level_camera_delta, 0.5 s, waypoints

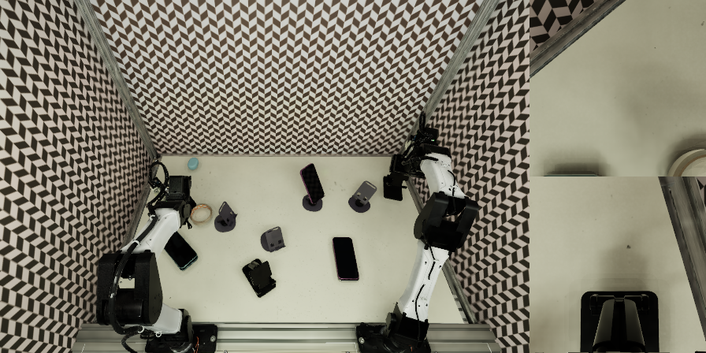R 526 770 657, 13 86 50, 96 1 -26, 68. L -328 770 481, -49 72 48, 71 1 70, 93. Camera 905, 0 78 63, 100 0 0

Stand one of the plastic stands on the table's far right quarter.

R500528498500501499484 L500500500500500500501
